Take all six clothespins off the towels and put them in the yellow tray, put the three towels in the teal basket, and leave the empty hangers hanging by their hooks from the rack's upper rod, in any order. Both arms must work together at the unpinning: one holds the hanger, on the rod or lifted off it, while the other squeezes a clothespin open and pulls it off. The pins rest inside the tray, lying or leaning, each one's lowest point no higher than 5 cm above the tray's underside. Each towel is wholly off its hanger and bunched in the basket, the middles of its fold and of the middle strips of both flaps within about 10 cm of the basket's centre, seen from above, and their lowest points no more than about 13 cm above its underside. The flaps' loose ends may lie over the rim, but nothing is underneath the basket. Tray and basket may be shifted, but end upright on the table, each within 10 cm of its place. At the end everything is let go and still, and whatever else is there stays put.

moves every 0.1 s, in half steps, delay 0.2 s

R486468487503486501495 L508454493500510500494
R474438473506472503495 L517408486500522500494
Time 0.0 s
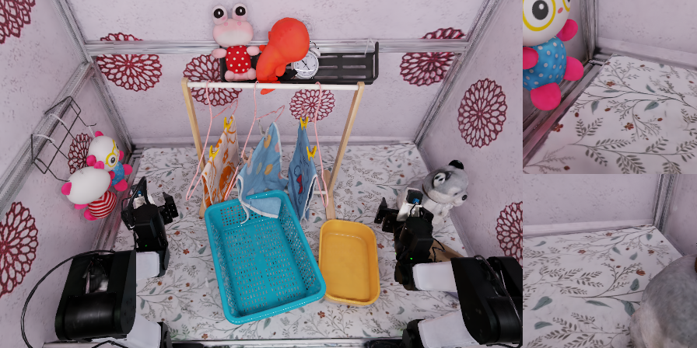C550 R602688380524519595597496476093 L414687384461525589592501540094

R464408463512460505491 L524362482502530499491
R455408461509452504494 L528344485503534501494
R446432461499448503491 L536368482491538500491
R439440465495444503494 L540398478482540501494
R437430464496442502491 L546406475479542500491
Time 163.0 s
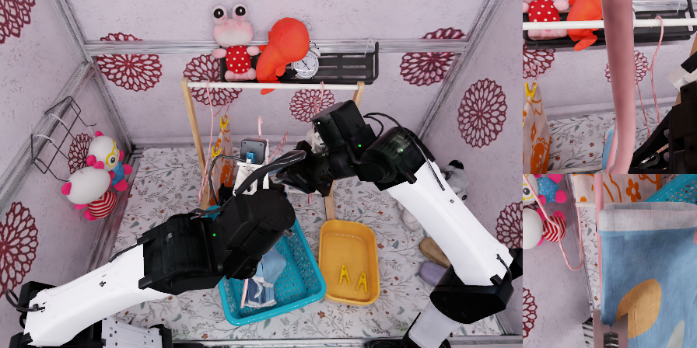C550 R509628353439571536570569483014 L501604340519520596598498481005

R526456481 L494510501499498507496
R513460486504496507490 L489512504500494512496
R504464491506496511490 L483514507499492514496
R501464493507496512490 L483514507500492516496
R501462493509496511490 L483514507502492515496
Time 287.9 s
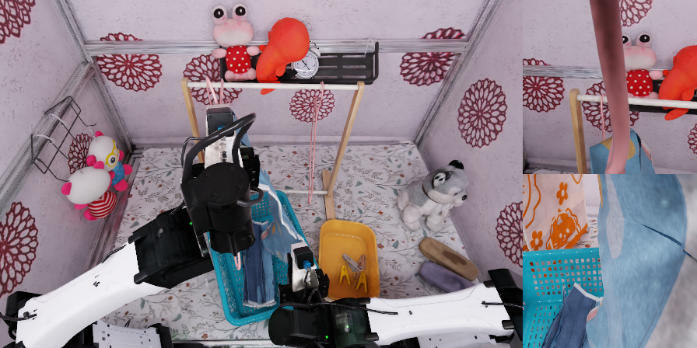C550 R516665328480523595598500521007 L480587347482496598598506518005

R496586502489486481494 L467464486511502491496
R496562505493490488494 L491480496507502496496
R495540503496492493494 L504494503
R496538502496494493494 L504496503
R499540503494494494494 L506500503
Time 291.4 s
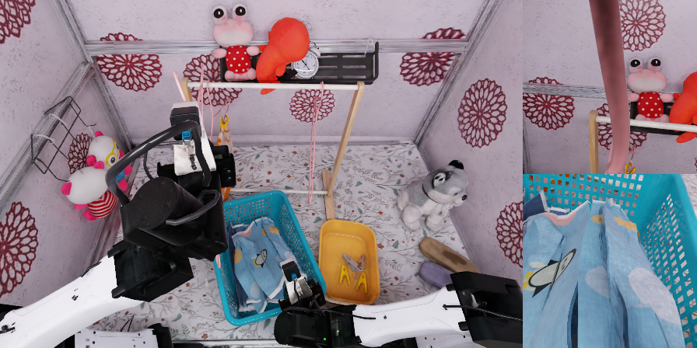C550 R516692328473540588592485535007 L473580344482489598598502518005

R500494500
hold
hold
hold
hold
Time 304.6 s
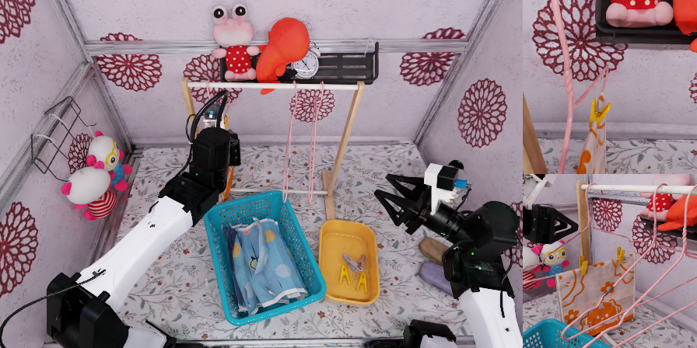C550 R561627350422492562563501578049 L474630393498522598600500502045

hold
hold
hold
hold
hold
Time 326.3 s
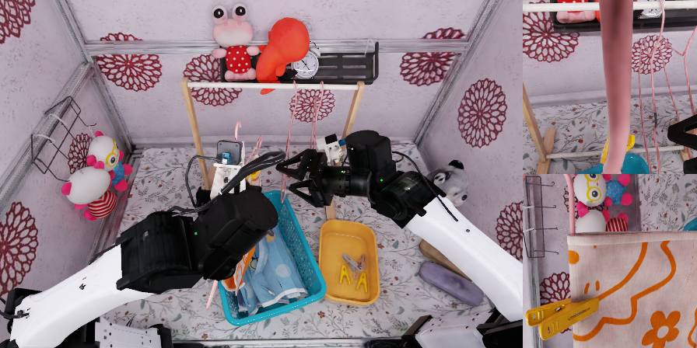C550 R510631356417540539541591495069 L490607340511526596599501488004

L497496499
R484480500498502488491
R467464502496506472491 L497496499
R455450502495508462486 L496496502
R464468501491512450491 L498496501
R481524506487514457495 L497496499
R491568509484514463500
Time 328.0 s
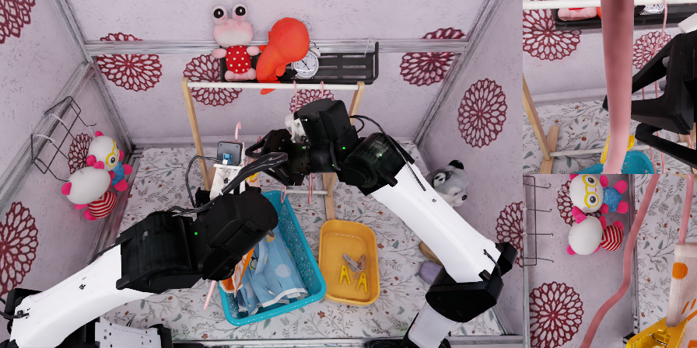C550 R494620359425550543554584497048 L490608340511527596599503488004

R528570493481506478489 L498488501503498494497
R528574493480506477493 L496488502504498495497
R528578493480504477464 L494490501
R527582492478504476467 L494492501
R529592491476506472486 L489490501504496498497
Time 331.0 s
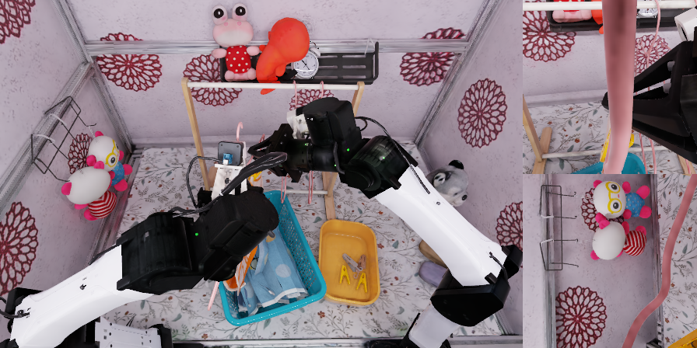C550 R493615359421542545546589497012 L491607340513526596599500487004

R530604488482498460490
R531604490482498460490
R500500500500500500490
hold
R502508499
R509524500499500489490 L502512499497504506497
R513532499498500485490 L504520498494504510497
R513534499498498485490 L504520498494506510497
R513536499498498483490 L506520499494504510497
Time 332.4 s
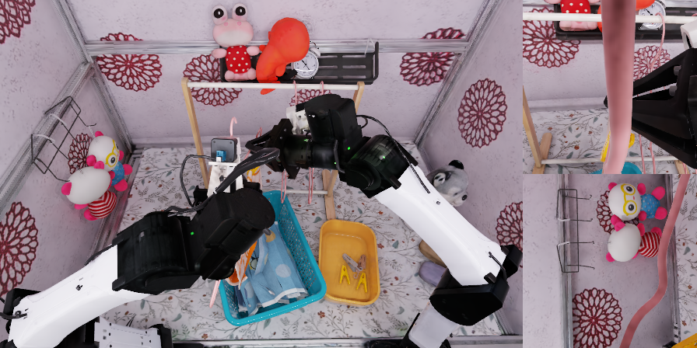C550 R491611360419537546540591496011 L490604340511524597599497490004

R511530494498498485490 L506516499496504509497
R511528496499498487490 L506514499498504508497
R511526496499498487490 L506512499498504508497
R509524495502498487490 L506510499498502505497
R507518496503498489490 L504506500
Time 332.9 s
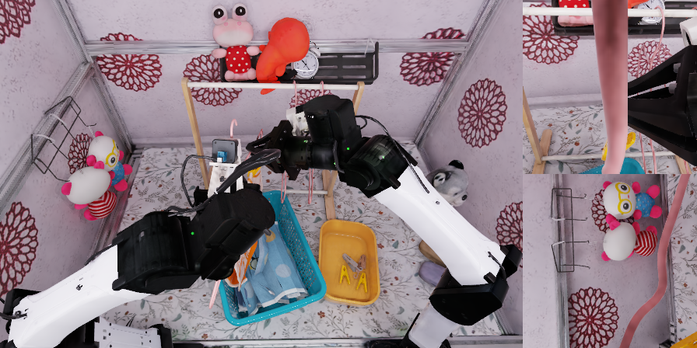C550 R492613360420539545542591495010 L490605340512525596599498489004

R505514497502498492490 L504504500
R509510500503498494490 L504500500
R506510499503498494490 L504500500
R505510497503498494490
R505510497503498494490 L504500500
R505510497503498494490 L504500500
R506510499503498494522
R505510497503498494522 L503500501
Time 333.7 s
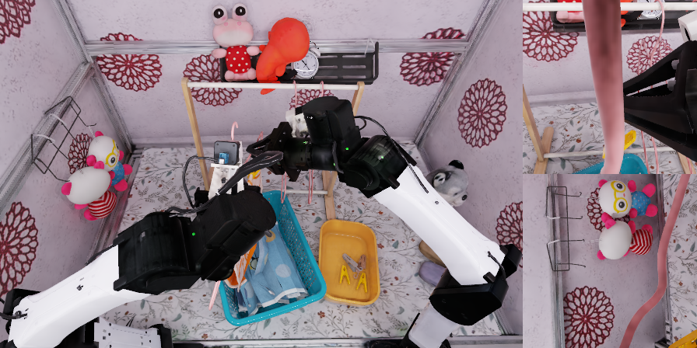C550 R492614359420541545543590495010 L490606340512526596599499488004

R505508497500500496518 L505498502
R502490499495506507500 L510494501500500488497
R502488499491508509500 L510492501501500486497
R502486499491508509500 L510490501501500486497
R512482493491506509500 L508490502501500486497
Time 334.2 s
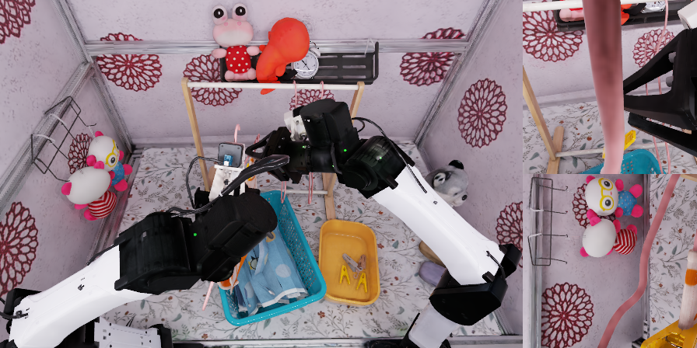C550 R493617359422545544550586501032 L489608340510527596599506488004

R521476488493504508500 L507492501500500488497
R531474481495502507500 L505494502501500490497
R533474477496502505500 L504496500
R532478480 L506502499
R527474487498500505500 L511510494495508503497
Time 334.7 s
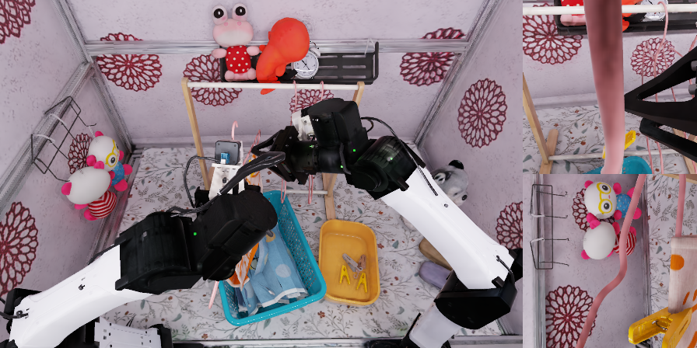C550 R497616357424546545550586497032 L489605340509524597600501490004

R521486497499500503508 L511514494493510504497
R514498504499498498508 L511514494493510504497
R508502507501496497511 L511512494494510506497
R505500509504496498507 L506512494496508505497
R500496512504496500500 L503508496496504505497
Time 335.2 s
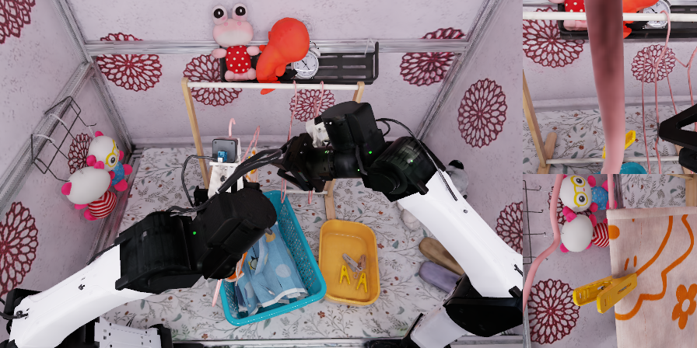C550 R504619353427554542556582491041 L489605341510524597600498490004

R493488513506496503500 L501508497498502505497
R492488514506498503506 L502506499
R490488515506498503506
R491488516506498503500
R490490519506498503500
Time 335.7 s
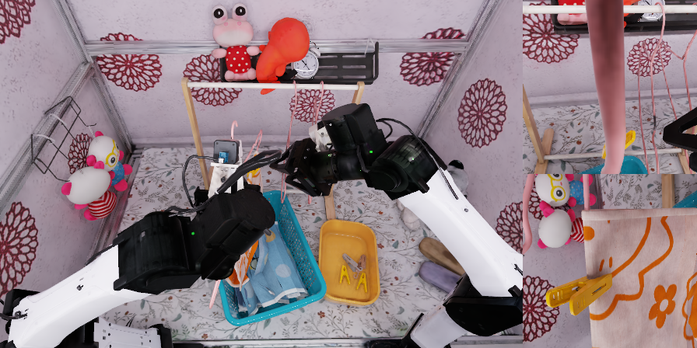C550 R507623352431560539562578490050 L490606340512526596599499488004

R489488522507498505500
R485484522507500508500
R483480523508500510500
R480478522508500510500
R479478523509500511500
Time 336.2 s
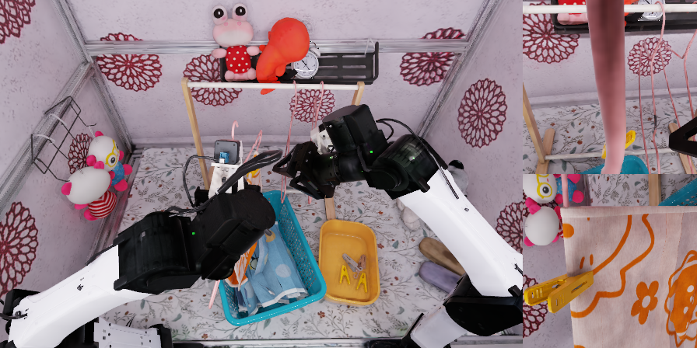C550 R509625352433563538565575489051 L490606340511526596599500488004

R479476523509500511500
R479476523509500511500
R479476523509500511500
R481476520509500511500
R486478512508500510500
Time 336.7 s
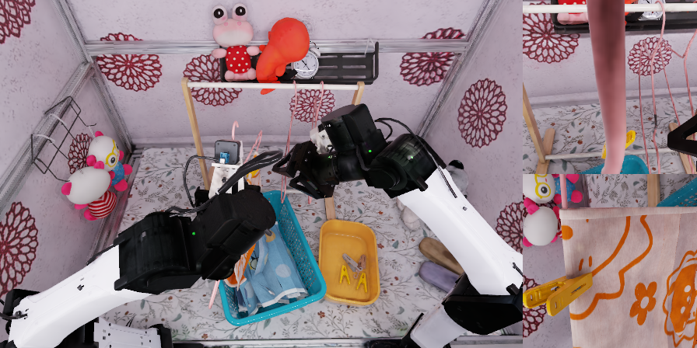C550 R509625353433563538565575489051 L490606340511526596599500488004

R492484507506500506500
R496490502
hold
hold
hold
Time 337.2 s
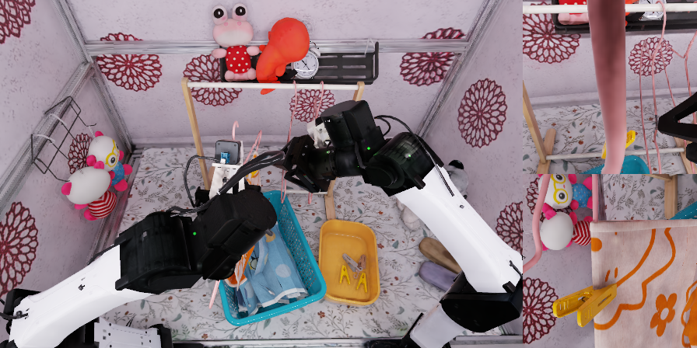C550 R507622355430559540562578493051 L490606340511526596599501489004

hold
R489502504498500501500
R478502510499500503500
R469504515500500504500
R466506517
R466508512
R463510507
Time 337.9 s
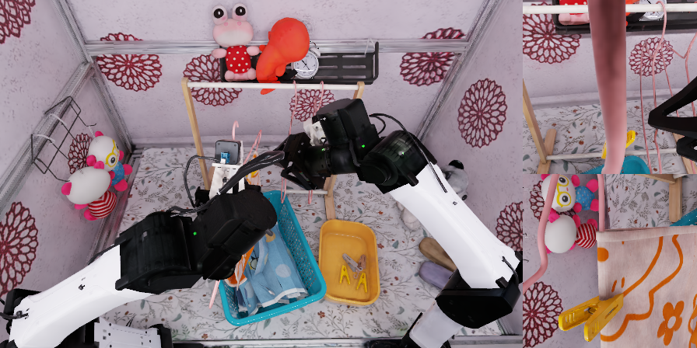C550 R504623357430558541561579492051 L490606340511526596599501489004

R465514503
R471514505
R476516506
R485518506
R484522504
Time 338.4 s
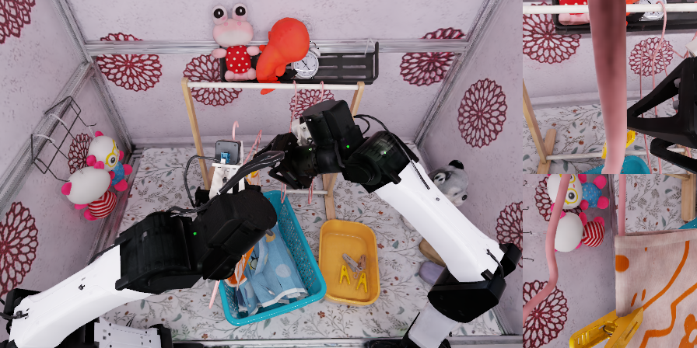C550 R498624358428556540559580493051 L490606340511526596599501489004

R484524504
R482528505
R481530506
R487528505
R490524503
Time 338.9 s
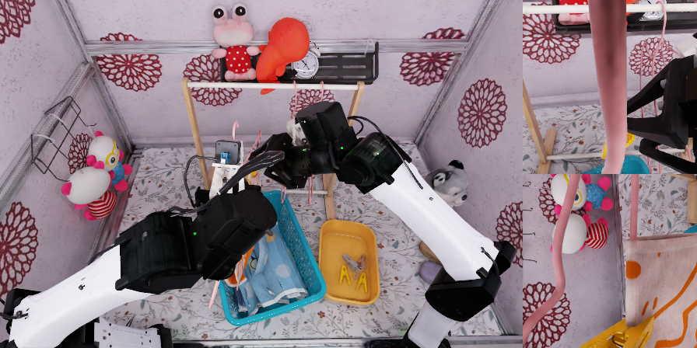C550 R496624359427555540558581494051 L490606340511526596599501489004

R494520501
R496518500
R496518500
R497518499
R498512501
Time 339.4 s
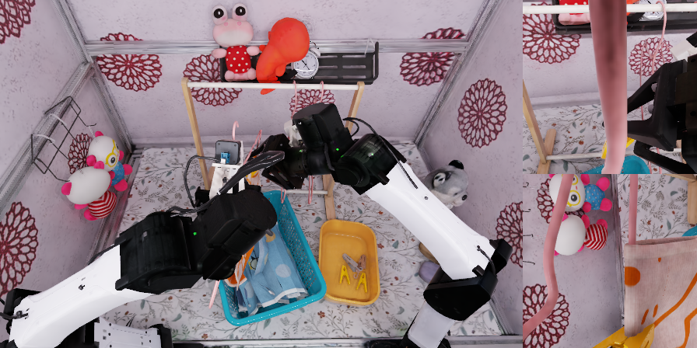C550 R495626360428556541559581494051 L490606340511526596599501489004

R500506500
hold
hold
hold
R504502498
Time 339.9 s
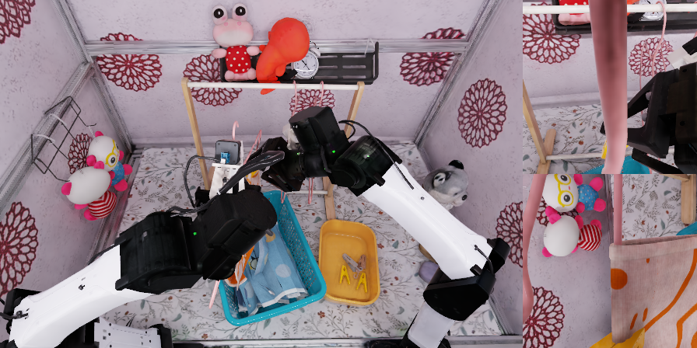C550 R494628360429557541560580493051 L490606340511526596599501489004

R508504498
R514502497501500502488
R523496492501500502488
R528490489500500500485 L496496500
R529488486499500498492 L493492499
R525490486497500499464 L493492499
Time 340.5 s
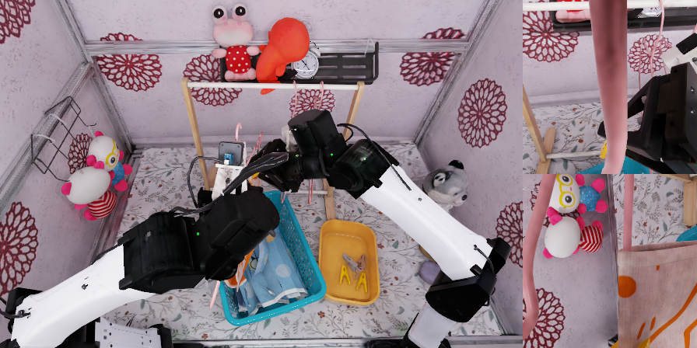C550 R494629360428556541559580493038 L491607340511526596599502488004

R525492486496500497467 L493492499
R521490488499498498485 L499494498
R519486489500498500486
R518486488500498500486
R518486488500498500486
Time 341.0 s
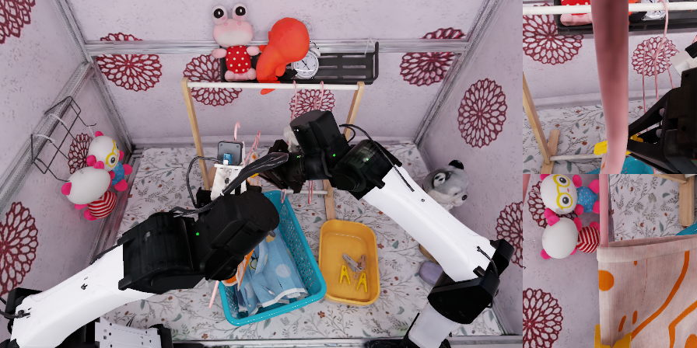C550 R495629360429557542560580493015 L490607340510525596599503489004

R518486490
R514488492
R507492496
R504496498 L496504500
L496504500
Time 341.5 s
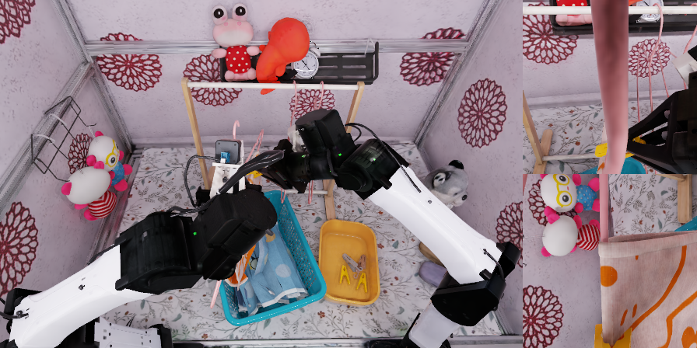C550 R497628359429557541560580492015 L490606340512525596599499488004

L496504500
L497504499
L498504501
L498504501
hold
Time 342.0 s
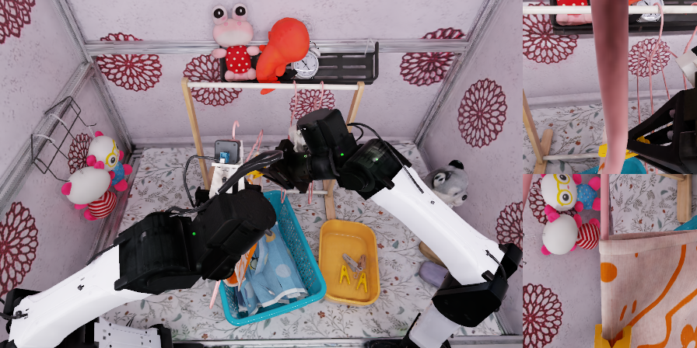C550 R497628358429557541560580493015 L490606340512525596599499488004

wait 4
R498498501501504493490
R498496501500506484490
R499494498501508477490
R502508499500510470490
R514522492493508472490
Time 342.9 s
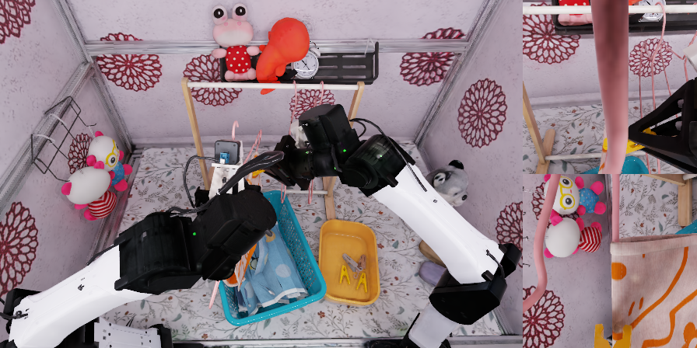C550 R498624359430557543560580494015 L490606340511525596599500489004

R526522490492506477490
R535516490492504482490
R534506491494502485490
R522508495496502489490
R513518502495502491490
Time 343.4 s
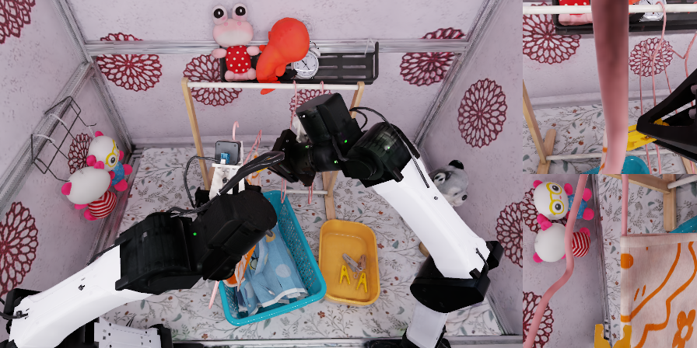C550 R501620357436562545566574492015 L490606340511525596599501489004

R503532505494502489490
R501530506494502489490
R500524504495502491490
R499522507496502493490
R498518508497502495490
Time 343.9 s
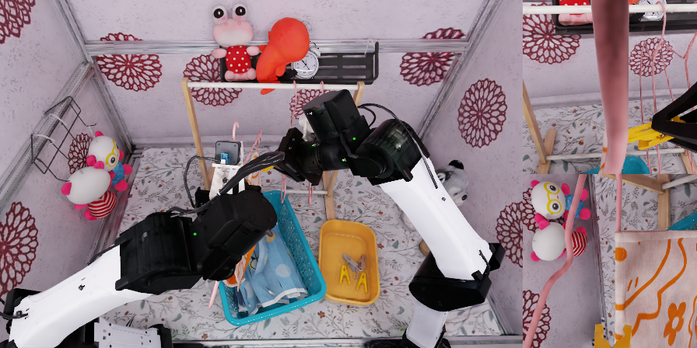C550 R503619356437563545568573492015 L490606340511525596599501489004

R497514506
R497510504
R499506503
R498504501
R498504501
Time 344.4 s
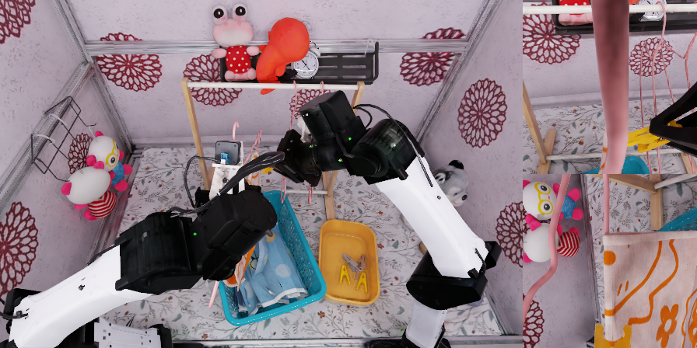C550 R503621356439565545569571491015 L490606340511525596599501489004

hold
hold
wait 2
R522500495500498509490
R544498489502496520490
R571494484506498527490
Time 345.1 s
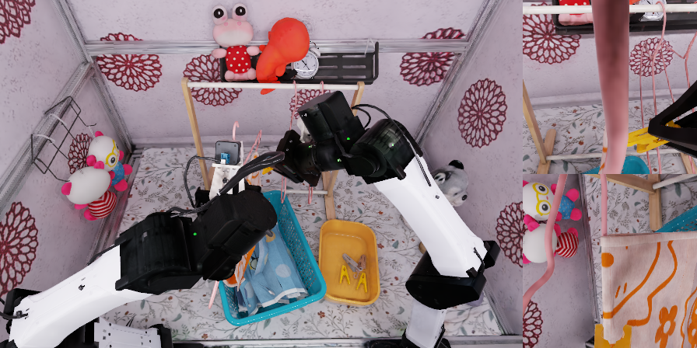C550 R503622357439566544570571490015 L490606340511525596599501489004

R576456481518498536490
R548434480523496538490
R540452485522500527490
R541484491516506516490
R551508493512510509490
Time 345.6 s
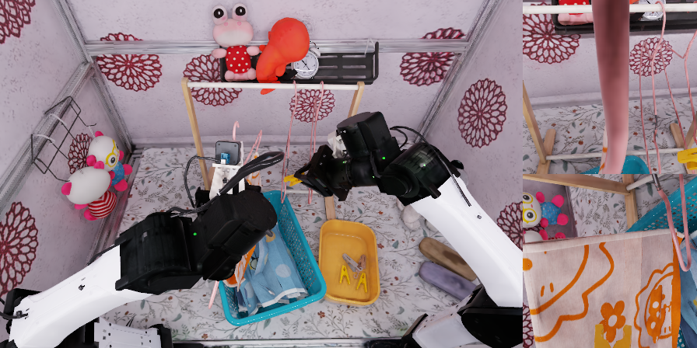C550 R519629354438564546565574485015 L490606340511526596599501488004

R561512494512514505490
R564506492516516505490
R570508494517520502490
R569518496517518498490
R567524502515518494490
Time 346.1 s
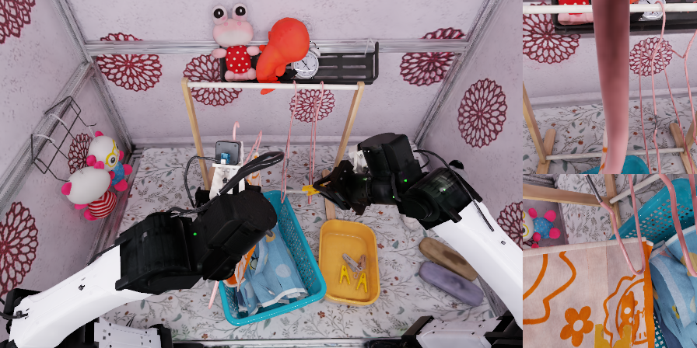C550 R530637352442563551564574481015 L490606340511526596599501488004

R565532505513516491490
R558538507513514486490
R554542507514510483490
R551546506513508482490
R547550511513504479490
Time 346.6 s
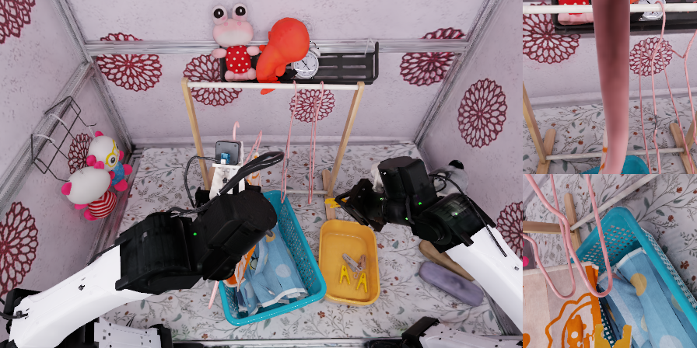C550 R544649351454567558568569474015 L490606340511526596599501488004

R542552513512502475490
R538554515511500474490
R535556517512498473490
R531560519511496471490
R527556519511496471490
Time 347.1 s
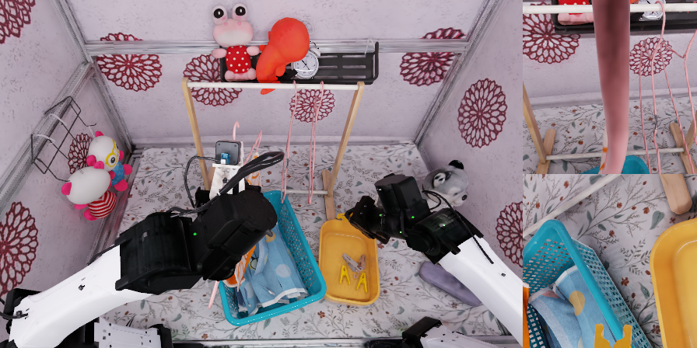C550 R553665351468575558579555472015 L490606340511526596599501488004

R526554522511496471490
R524560523510496469490
R522562524509494470490
R520562523510494472490
R518562524509496475490
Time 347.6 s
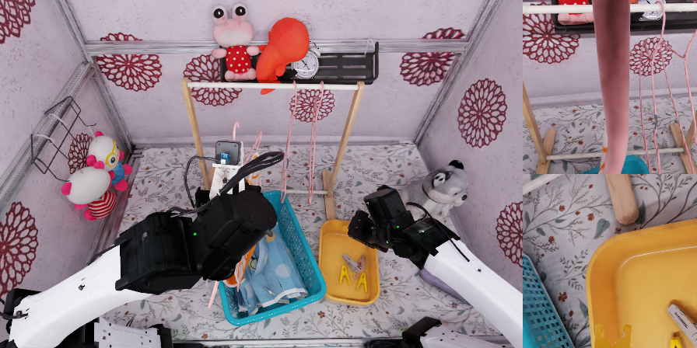C550 R560682352483581556589537474015 L490606340511526596599501488004

R514550522510496481490
R506544519511498487490
R499536519512498493490
R496530518511498496490
R494518517511498499490
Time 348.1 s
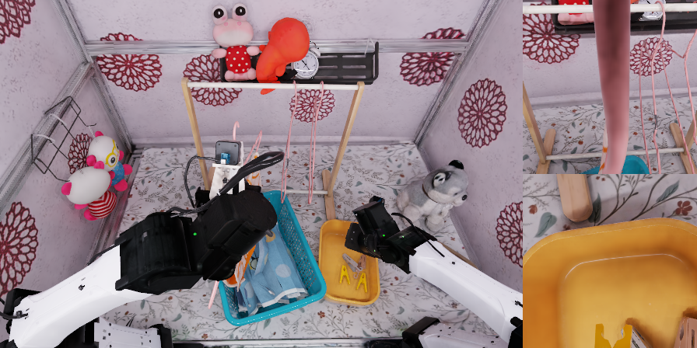C550 R564697353494584554594522476015 L490606340511526596599501488004

R493510516512498500490
R492508514511498503490
R492510511508500502490
R491510509508500502490
R491508509508500502490
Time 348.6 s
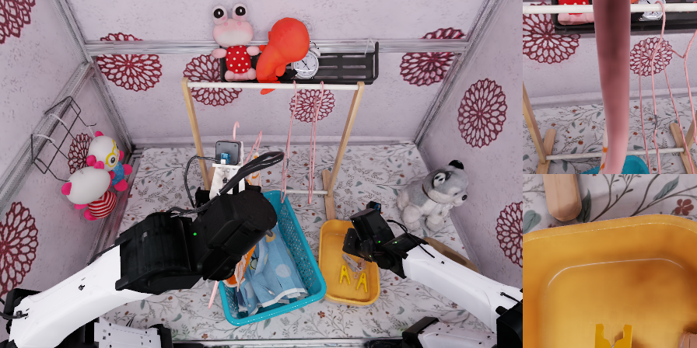C550 R565703354496583556595521477015 L490606340511526596599501488004

R491508509508500502490
R491508509506500503490
R491504509506500503490
R492498507506500503490
R492494507506500503490
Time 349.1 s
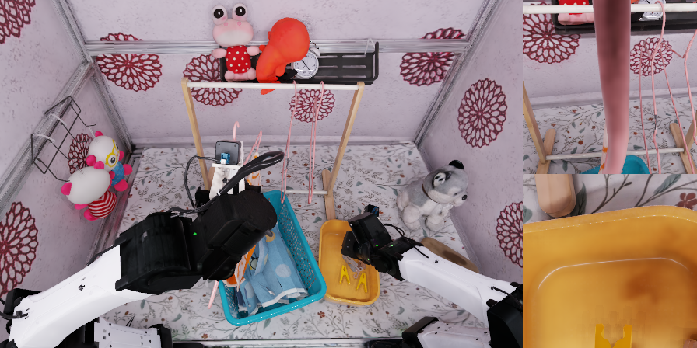C550 R565707355496583556595520477015 L490606340511526596599501488004

R492492507506500503490
R494492506505500502490
R493494504
R495494503
R496496502
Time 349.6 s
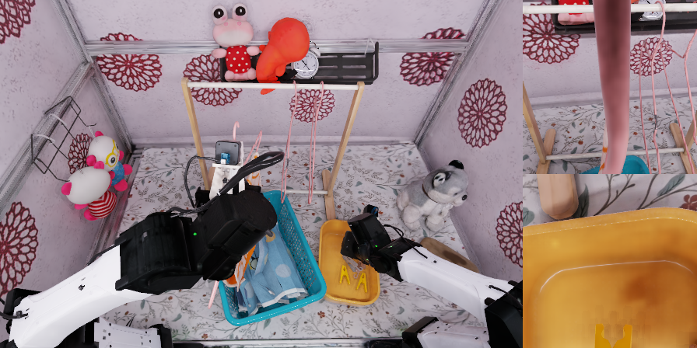C550 R564707355495582557595521477015 L490606340511526596599501488004

hold
hold
hold
R500498500501500502528
R500498500501500502528
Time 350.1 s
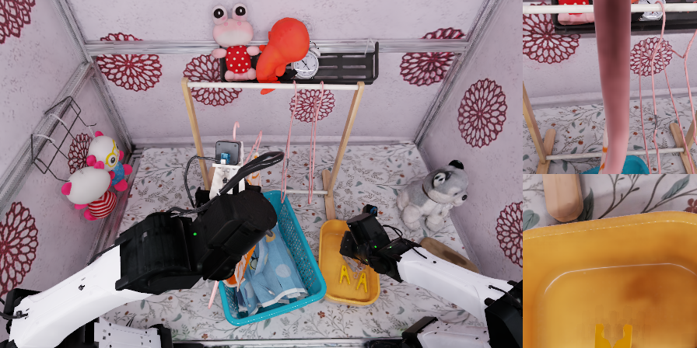C550 R564707356495581558595521478015 L490606340511526596599501488004

R500498500501500502522
hold
hold
hold
R502452495
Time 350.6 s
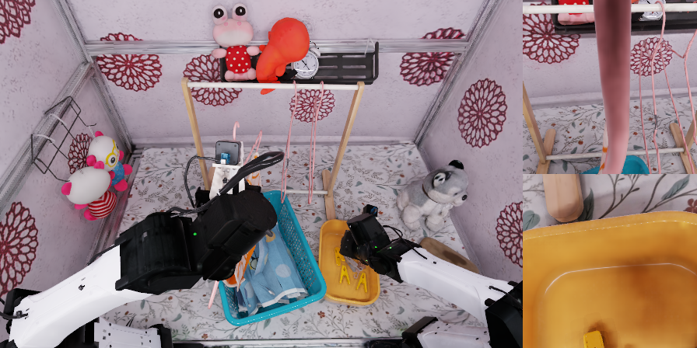C550 R564707356495581559595522478041 L490606340511526596599501488004

R501406490
R497364486498500505500
R492348482495498507500
R481370462484494516500
R473392447474490523500
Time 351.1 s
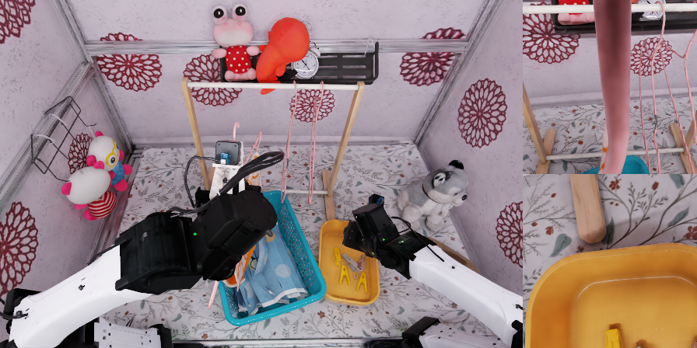C550 R563690357492577563594527479041 L490606340511526596599501488004

R461410442468486534505
R454416441469486540505
R446420443471484546505
R443422447470484549500
R438420450471482550500
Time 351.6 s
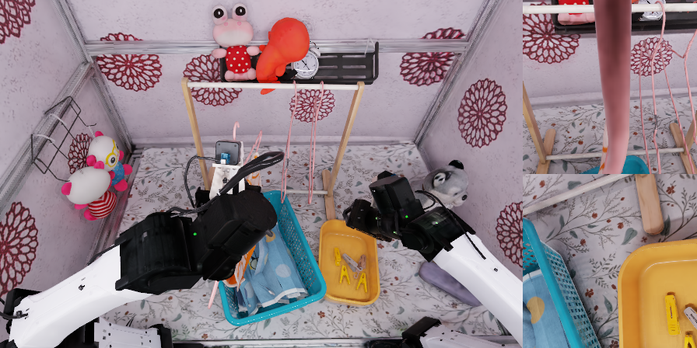C550 R555665352474577558588543483046 L490606340511526596599501488004

R430418452471480550500
R420418451471476550500
R414418447472474548500
R405418443472470545505
R396418441473466542505
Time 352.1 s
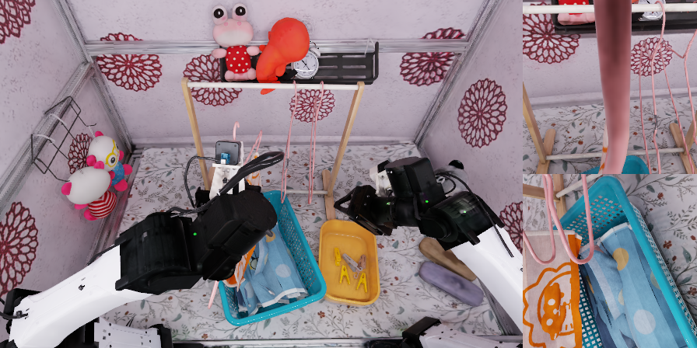C550 R543647345446571546573566484048 L490606340511526596599501488004

R397432442476464536500
R405444448479466528500
R420456455482470521500
R421454461486470519500
R424456462489472517500
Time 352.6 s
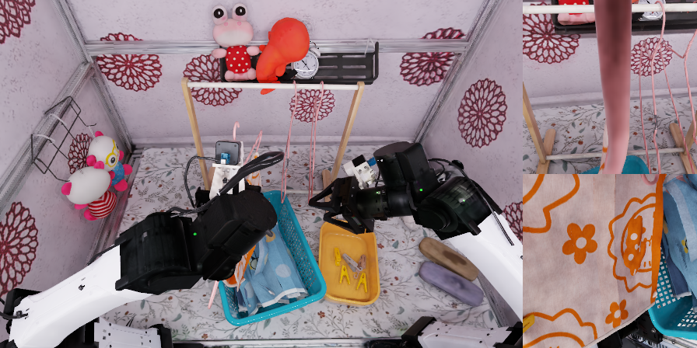C550 R525634336425561526560579487052 L490606340511526596599501488004

R425458464491472516500
R446466473494478515500
R454468480496482514500
R458470482495482512500
R455468481497482511500
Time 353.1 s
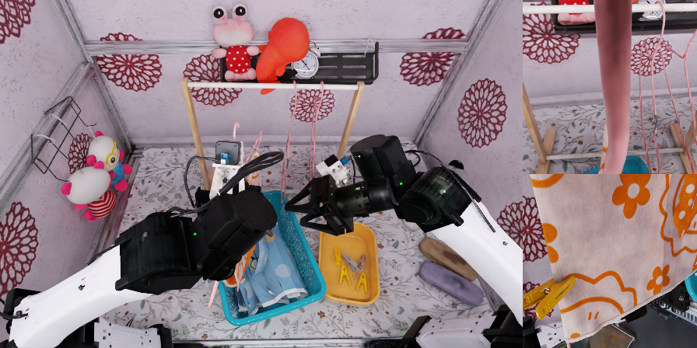C550 R513629330418556512555583490052 L490606340511526596599501488004

R457472485497484511500
R464478485499486510500
R470478487499486510500
R471476489499486510500
R471476489499486510500
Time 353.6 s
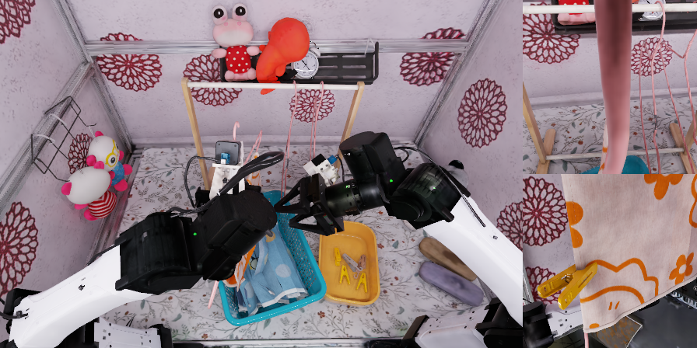C550 R508626328416554505553584492052 L490606340511526596599501488004

R471478489498486508500
R475482488499488507500
R481484490499490507500
R486486492498492505500
R487488493500492504500
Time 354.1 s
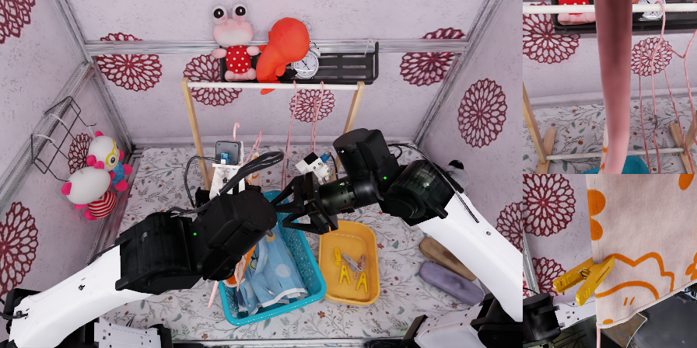C550 R505625327414552502552585493052 L490606340511526596599501488004

R488488495500492504500
R488488495500494504500
R490492494500494504500
R493494495
R495496498
